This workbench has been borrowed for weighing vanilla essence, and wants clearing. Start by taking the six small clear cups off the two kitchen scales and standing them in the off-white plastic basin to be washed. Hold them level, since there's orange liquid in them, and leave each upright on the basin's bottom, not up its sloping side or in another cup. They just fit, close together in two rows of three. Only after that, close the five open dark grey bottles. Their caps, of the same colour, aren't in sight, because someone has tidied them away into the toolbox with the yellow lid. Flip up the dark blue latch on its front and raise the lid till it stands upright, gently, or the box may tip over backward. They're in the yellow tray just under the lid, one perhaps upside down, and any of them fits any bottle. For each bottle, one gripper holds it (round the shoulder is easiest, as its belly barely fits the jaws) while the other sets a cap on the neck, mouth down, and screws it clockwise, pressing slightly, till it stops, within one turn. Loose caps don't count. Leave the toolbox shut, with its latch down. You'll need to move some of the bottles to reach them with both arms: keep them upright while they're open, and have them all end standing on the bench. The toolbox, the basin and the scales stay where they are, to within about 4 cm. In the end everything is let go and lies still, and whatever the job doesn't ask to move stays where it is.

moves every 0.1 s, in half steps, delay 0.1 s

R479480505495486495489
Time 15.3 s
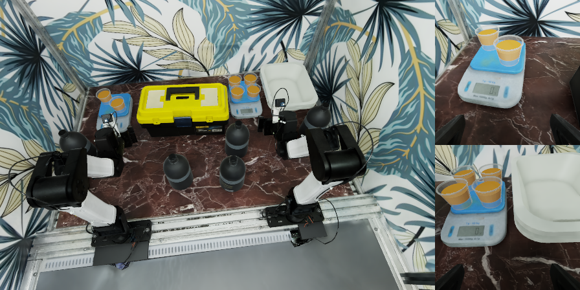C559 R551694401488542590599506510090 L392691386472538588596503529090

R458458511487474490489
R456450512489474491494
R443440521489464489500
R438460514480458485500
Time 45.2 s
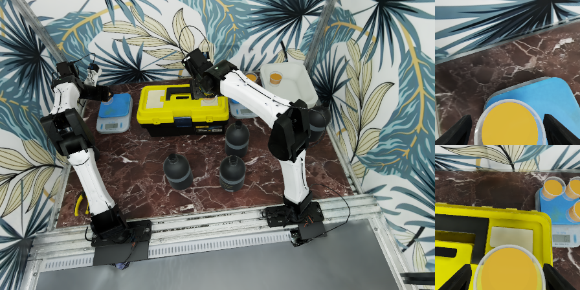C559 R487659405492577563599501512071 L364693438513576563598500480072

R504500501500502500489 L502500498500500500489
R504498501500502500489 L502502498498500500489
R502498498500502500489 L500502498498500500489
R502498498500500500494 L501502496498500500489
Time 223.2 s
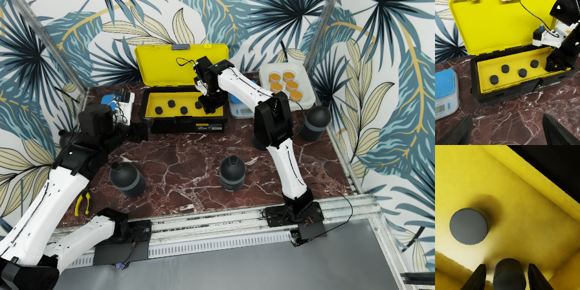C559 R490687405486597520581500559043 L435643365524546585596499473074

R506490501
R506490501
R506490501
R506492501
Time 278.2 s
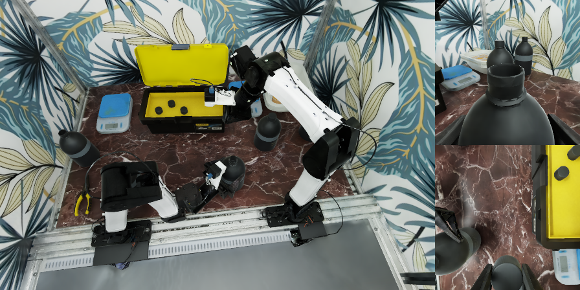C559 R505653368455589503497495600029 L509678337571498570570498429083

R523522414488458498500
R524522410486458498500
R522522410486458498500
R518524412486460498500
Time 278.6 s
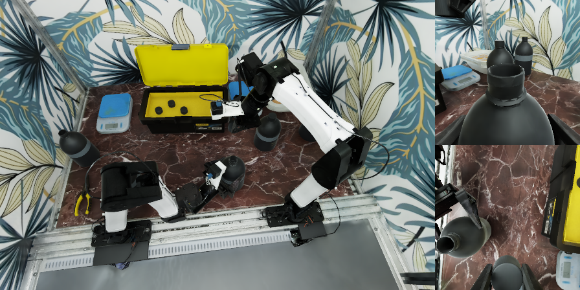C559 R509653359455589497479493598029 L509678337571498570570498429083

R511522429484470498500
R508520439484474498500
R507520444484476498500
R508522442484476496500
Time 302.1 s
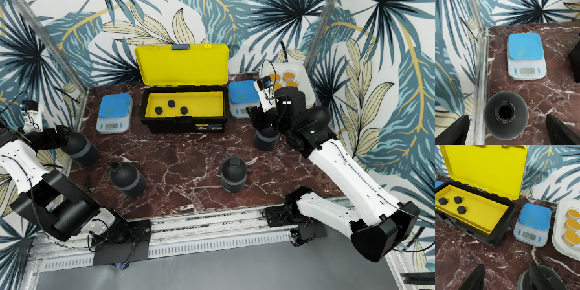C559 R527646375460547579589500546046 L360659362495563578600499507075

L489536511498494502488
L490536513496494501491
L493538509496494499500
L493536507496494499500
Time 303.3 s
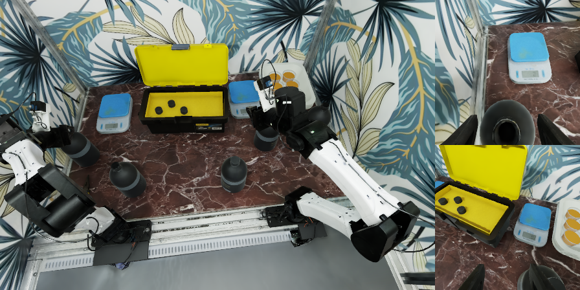C559 R527646375460547579589500546046 L358664367494562578600500508063

L499518494496496499500
L499510496
L498506498
hold
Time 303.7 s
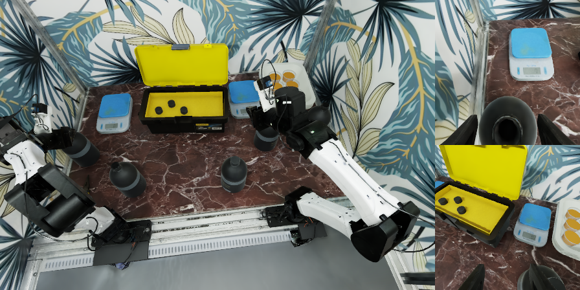C559 R527646375460547579589500546046 L358666366493564577600499509063

hold
hold
hold
L502500500500500500460
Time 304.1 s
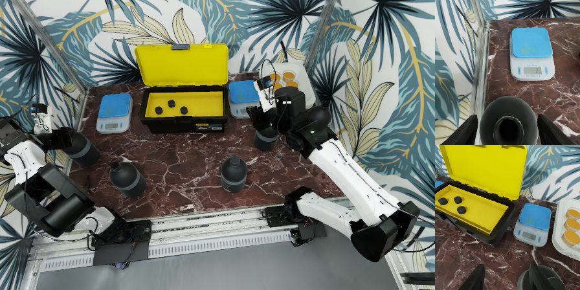C559 R527646375460547579589500546046 L358666366493564577600500510063

L502500500500500500460
L502500500500500500464
L500498500500500500484
L500498500500500500484
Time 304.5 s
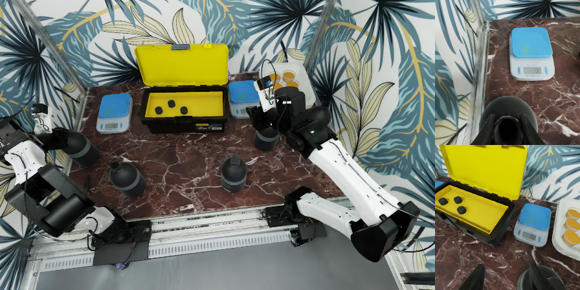C559 R527646375460547579589500546046 L358667366493564577600500510024

L500498500500500500484
hold
hold
L500452498
L500406498
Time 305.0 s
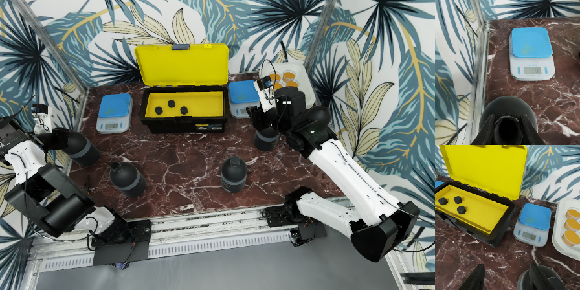C559 R527646375460547579589500546046 L358667366493564576600499510024

L500408500
L497414510509502507490
L494430515515504510490
L492440515517504512490
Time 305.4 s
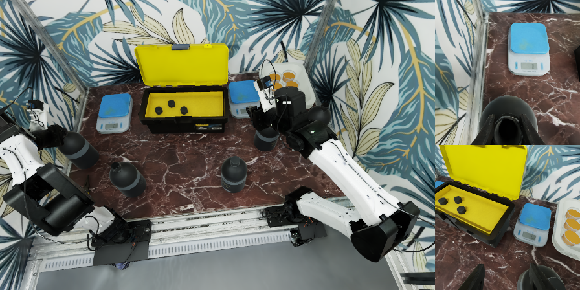C559 R527646375460547579589500546046 L359663364495570571599495512024

L491438519519504513490
L489434525520506515490
L489434525520506515490
L489442521519506513490
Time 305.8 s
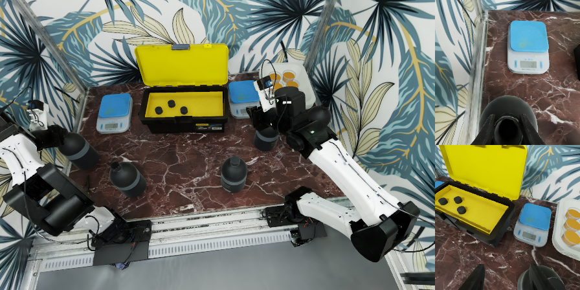C559 R527646375460547579589500546046 L359660364494569572599496512024

L496462516515506510490
L503480508509504505490
L506490503
L504494499
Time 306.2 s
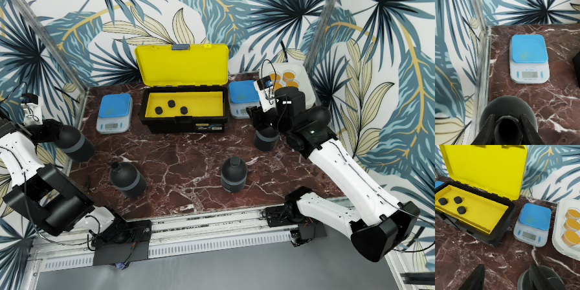C559 R527646375460547579589500546046 L358656366493565576599499510024

hold
hold
L500506500
L500508498
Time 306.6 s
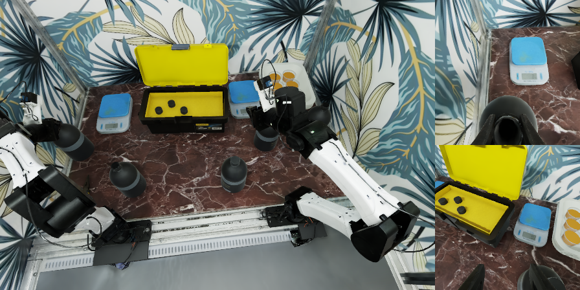C559 R527646375460547579589500546046 L358654366493564577600500510024

L500508498
L500508498
L500508498
L500508498
L500506498
L500504500
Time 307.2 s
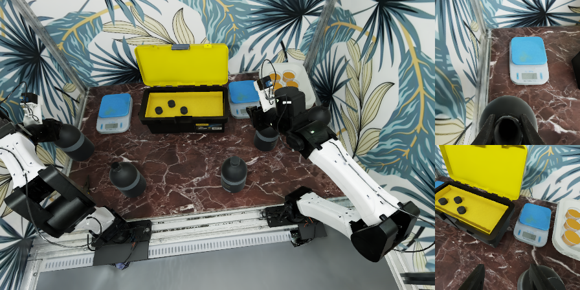C559 R527646375460547579589500546046 L358655366493564577600500510024

hold
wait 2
L528502502
L558504502
L582506503
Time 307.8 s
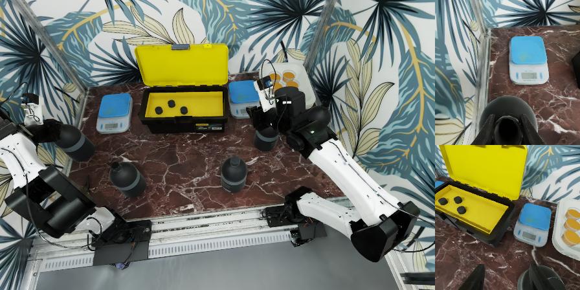C559 R527646375460547579589500546046 L360656366493564577600500509024

L563500500
L552500501500492498490
L548504500498488500490
L561510500496486501490
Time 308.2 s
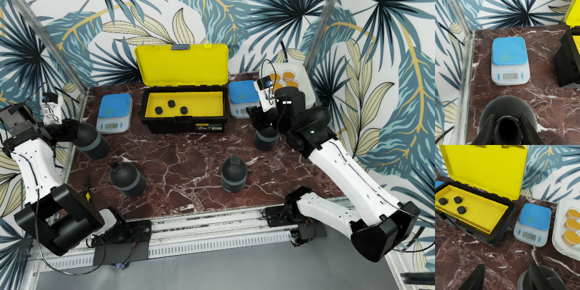C559 R527646375460547579589500546046 L375656367496563577600499506024

L544506500498488500490
L540502501498486500490
L538502501500484502490
L552506503499484504490
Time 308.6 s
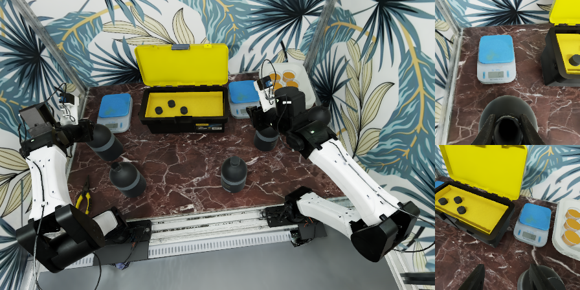C559 R527646375460547579589500546046 L387657367497564577600498505024

L538502503500486502490
L534502504500482502490
L527504508501480504490
L531506506501480508490
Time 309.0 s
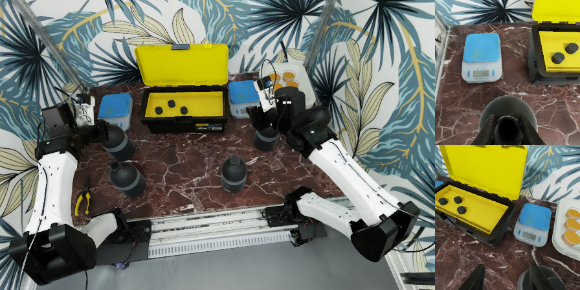C559 R527646375460547579589500546046 L399658367500565576600496503024

L526504505501482504490
L497510508503478506490
L477516509505478507490
L469522508505478509490
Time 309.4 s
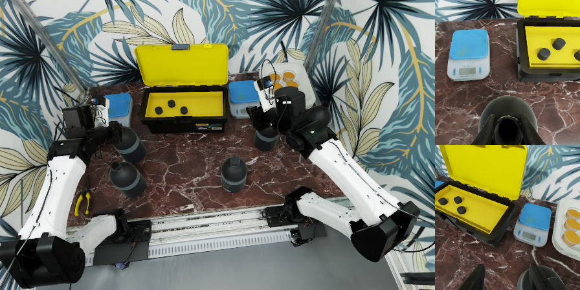C559 R527646375460547579589500546046 L408661367501566575600495503024

L470512510505482509490
L474504513507486509490
L476496515509488507490
L476500515509488507490
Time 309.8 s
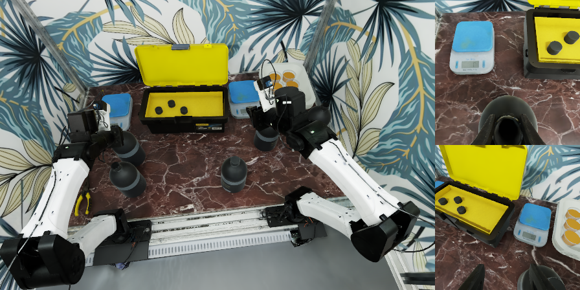C559 R527646375460547579589500546046 L406666366498567574600496506024

L478504513507488507490
L478506511507488507490
L478504511505488509490
L479504509503488508490
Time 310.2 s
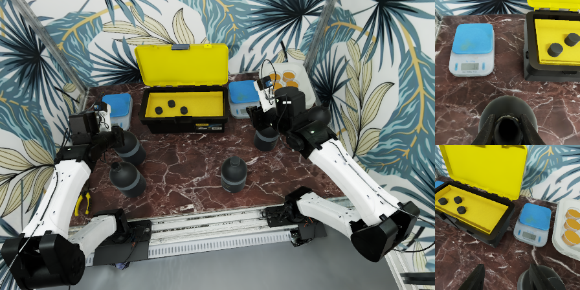C559 R527646375460547579589500546046 L406666367498565576600496506024

L479506507501488508490
L479506507501488506490
L479506505501488506490
L479506505499490506490
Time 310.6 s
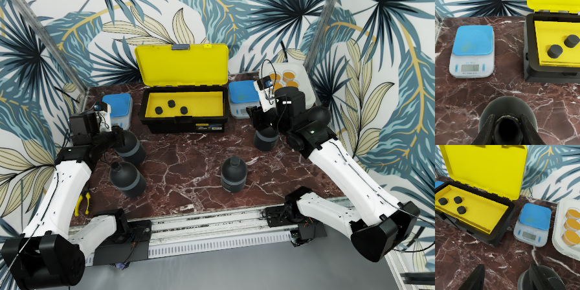C559 R527646375460547579589500546046 L406666368497564577600496507024

L479504503499490506490
L484506502497492506490
L488504502497494504490
L494504503
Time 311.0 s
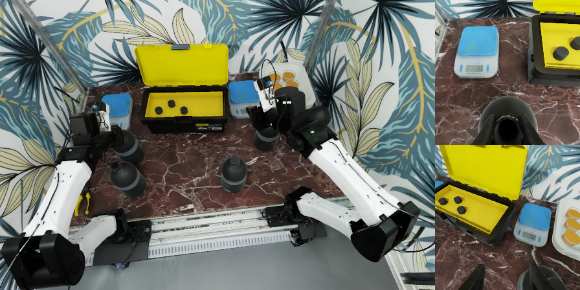C559 R527646375460547579589500546046 L404666368494564577599498510024

L496504499
L498504498
L498504498
L500504498
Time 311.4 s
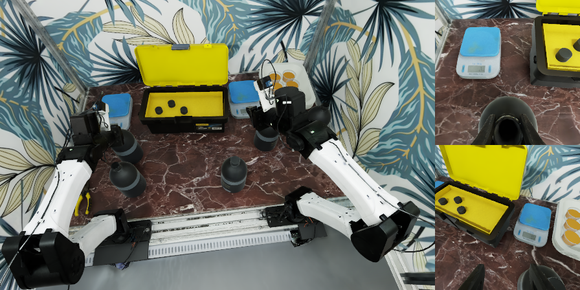C559 R527646375460547579589500546046 L404666368492563577599498511024

L500504498
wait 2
L502504498
L502504498
L500504498
L498504498
R471492488501494504540 L500502498498500502540
R445484477505488509540 L502502498498502500540
R422478468507484511525 L501504496498502500528
R442478478509490511505 L503516490492502499500
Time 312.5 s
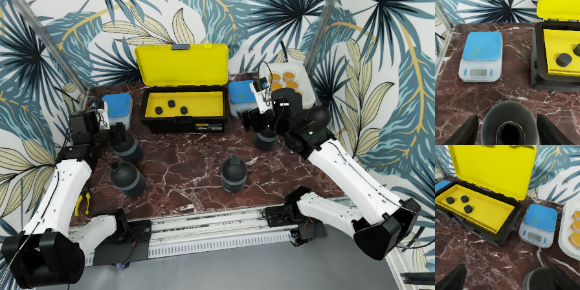C559 R520645371453546575585501553087 L403664370491561579599499512063

R446476485509494511500 L506520487490502499500
R440472484510494513500 L506520487492502499500
R422470476512490516500 L504520488492502499500
R444472483510494513500 L503516490494502499500
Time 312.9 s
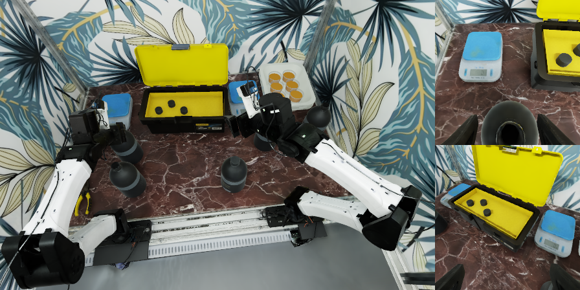C559 R511644367446542573581503558089 L403665369491562578599499512062

R447472487510496515500 L503514492
R442474484512494516500 L503512494
R421476474512488518500 L503510494
R442482482510492515500 L503508496
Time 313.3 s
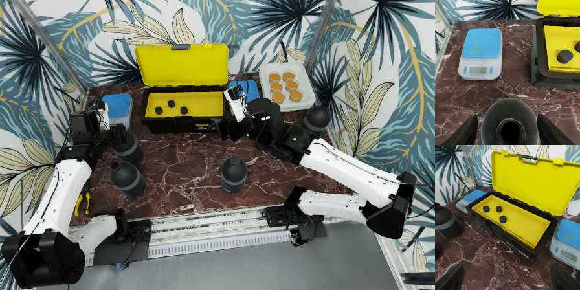C559 R500642363439537570577505564089 L403666369491563577599500511062

R444478485510494515500 L500506498
R438476482512494518500
R419476471514488520500
R442482480510492517500 L502496500
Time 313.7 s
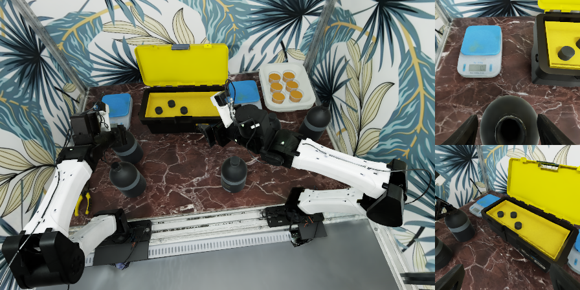C559 R488642358431531566570506571089 L403667368492564576599500511062

R444480483510492517500 L502472500
R436472478512492520500 L500450500
R418474467514486520500 L498428502
R439480476510490515500 L497434504
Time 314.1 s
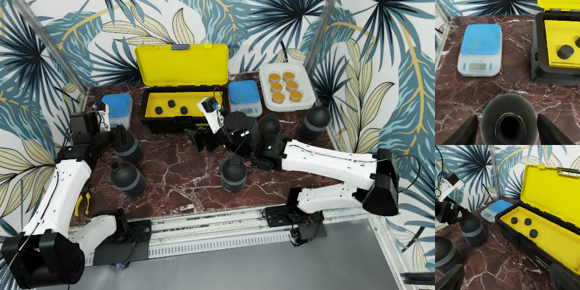C559 R478642354425525561565507576089 L404663368492564576599499511062

R440474480510492517500 L501440510500502500500
R437470476512490520500 L504452513492502499500
R418472465513486522500 L505440521492504499500
R437470474512488518500 L504452519
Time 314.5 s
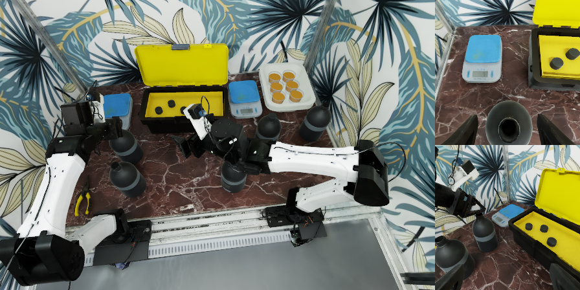C559 R467644350420520557559508580089 L404654370492564576599499511062

R437464476514488520500 L509476536488506500500
R431456473513486524500 L515498556480508501500
R412458462515482526500 L518500581476510501500
R433458469511486522500 L511498558484508502500
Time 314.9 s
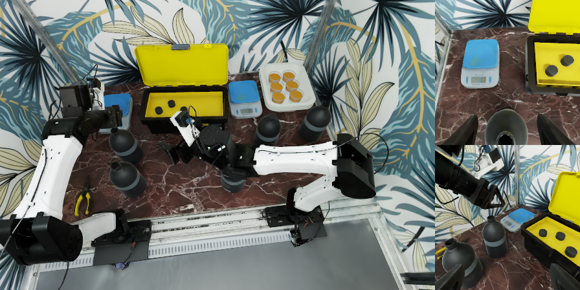C559 R457646347416515553554507584089 L406652379495570571600500506062

R436462467513484524500 L516498550486508502500
R432462467514482528500 L523502553484510502500
R415474459514478528500 L533508573478512501500
R434478463511482522500 L521512553482508502500
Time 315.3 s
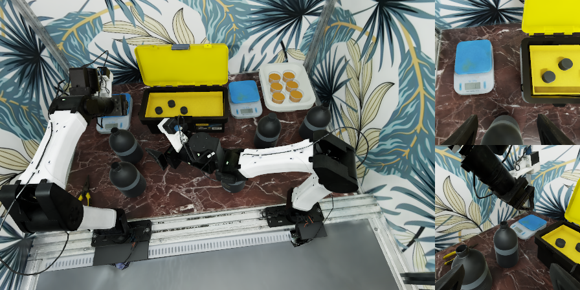C559 R447648344412509547548507588089 L409652389499575566600501501062

R440482464513480524500 L529526540480508501500
R440480464514480528500 L538532531478510501500
R429498460514478530500 L550534547476512501500
R444496464511482522500 L536530535482508502500
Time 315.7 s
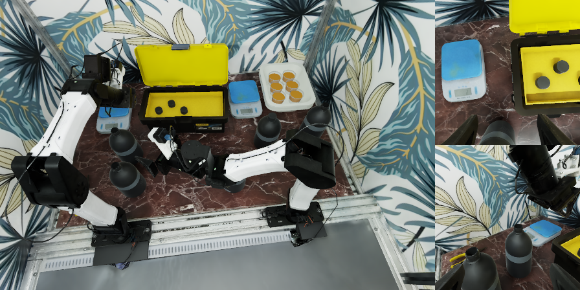C559 R439654341408502540540506591089 L416656396502581558600501495062

R448496465511480524500 L537540523479506503500
R448490465512480528500 L542544518479506503500
R442502464514478530500 L549544527480506501500
R454508468511482522500 L540542521482504502500
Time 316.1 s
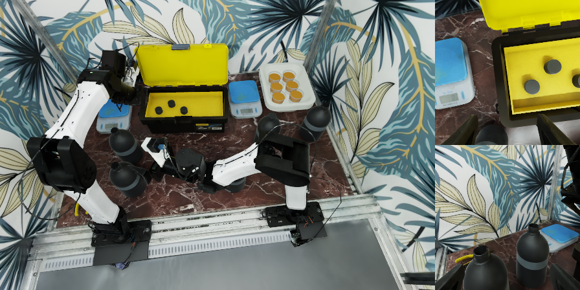C559 R432660338406496534533505594089 L422662400505586551599501489062

R462502467511482522500 L528538516482502502500
R464480469511484524500 L524530513484500502500
R464480469511486524500 L524524515488500502500
R467492472510488517500 L521528513488500500500
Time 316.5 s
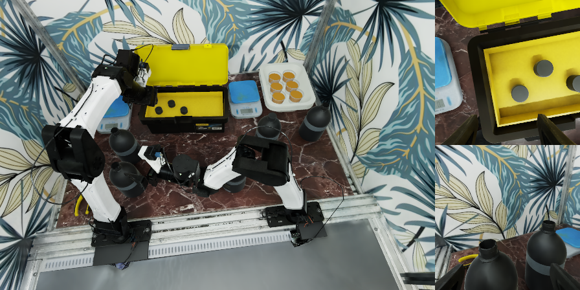C559 R426666336404490527526504596089 L429668403507590544599500484062

R473496472508488515500 L519526507488500502500
R477494475506490513500 L513522508490498501500
R479492477506490513500 L511518508490498501500
R481492477507492511500 L511518508490498501500
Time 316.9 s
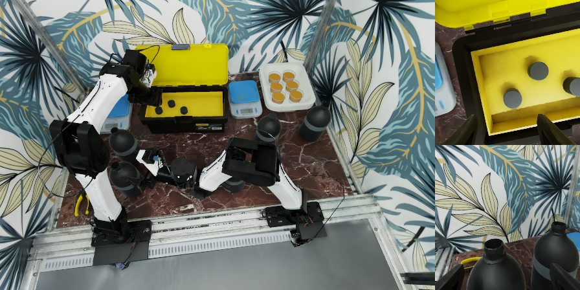C559 R424668334404486524523503597089 L432670404507591541598500482062

R481496477505492511500 L511520508490498501500
R481500477505492509500 L513522508490498501500
R482496480505492507500 L508518503492498501500
R486492480503494506500 L504514503494496501500
